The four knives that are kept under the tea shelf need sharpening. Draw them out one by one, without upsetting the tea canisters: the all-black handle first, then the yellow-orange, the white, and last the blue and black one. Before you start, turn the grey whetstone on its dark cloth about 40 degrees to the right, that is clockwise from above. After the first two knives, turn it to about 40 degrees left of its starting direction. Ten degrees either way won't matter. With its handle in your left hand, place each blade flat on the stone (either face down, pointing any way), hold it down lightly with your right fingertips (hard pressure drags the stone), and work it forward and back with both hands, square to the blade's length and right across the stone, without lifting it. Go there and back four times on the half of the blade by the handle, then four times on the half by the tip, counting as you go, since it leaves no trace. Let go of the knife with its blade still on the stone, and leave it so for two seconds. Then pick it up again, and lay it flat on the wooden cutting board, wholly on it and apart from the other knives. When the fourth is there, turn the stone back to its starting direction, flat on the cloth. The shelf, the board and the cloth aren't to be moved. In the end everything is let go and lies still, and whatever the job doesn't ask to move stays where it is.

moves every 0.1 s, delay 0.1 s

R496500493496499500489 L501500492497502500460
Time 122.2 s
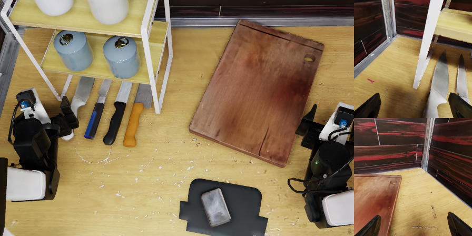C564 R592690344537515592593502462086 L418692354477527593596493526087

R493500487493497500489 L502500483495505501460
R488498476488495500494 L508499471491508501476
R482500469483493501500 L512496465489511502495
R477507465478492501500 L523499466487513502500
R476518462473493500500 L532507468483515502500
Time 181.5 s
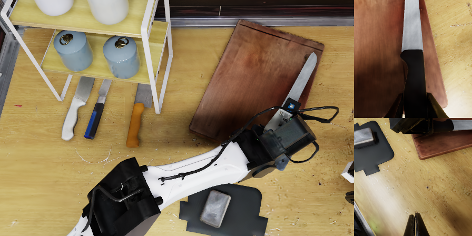C564 R589689292453582532564507576000 L557698328529578556586505449028

L510488514507490496490
L512488515508491495490
L512489515508491496490
L511489514508492496490
L511490514507492496490
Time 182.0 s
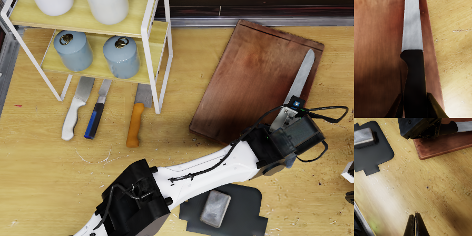C564 R589689292453582532564507576000 L561699330526578557588505453028

L510490513507492496490
L507489512507493496490
L504489510507493497490
L503489509507494497490
L503489509507494497490
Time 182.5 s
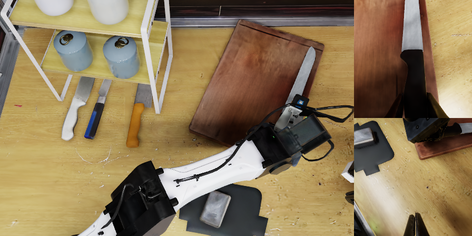C564 R589689292453582532564507576000 L562699331525577558589505455028

L503489510507494497490
L503489510507494497490
L503489509507495497490
L503489507506497497490
L504490506505498497490
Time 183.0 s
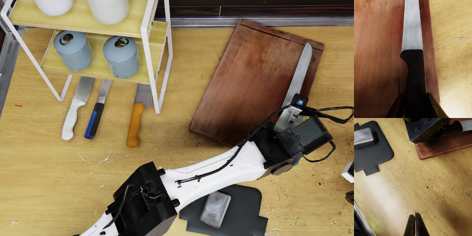C564 R589689292453582532564507576000 L562699332523576561591506459028

L504492505503499497490
L503493503502500497490
L502495502
L501497501
hold
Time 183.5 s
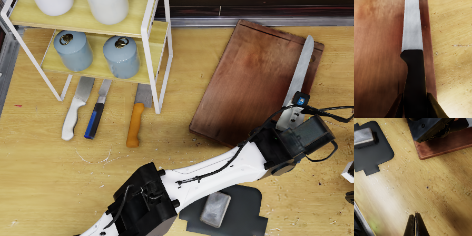C564 R589689292453582532564507576000 L564697333525572564592504460028

L498500499
L497499498
L498498499
L499496499
L500493500
